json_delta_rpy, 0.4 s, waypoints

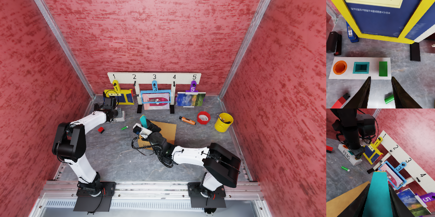R 293 37 235, 89 46 -7, 39 -65 65, 34. L 466 270 104, 64 9 -77, 13 -99 0, 45. Camera -125 -63 881, 63 0 -77, 1 -100 0

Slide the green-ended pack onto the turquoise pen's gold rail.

{"right": {"position": {"x": 0.0, "y": 0.0, "z": 0.1}, "rotation": {"roll": 0.1, "pitch": -0.1, "yaw": 0.0}, "grip": 0.00}, "left": {"position": {"x": 27.7, "y": -4.1, "z": -25.8}, "rotation": {"roll": -0.2, "pitch": -0.7, "yaw": -0.7}}}
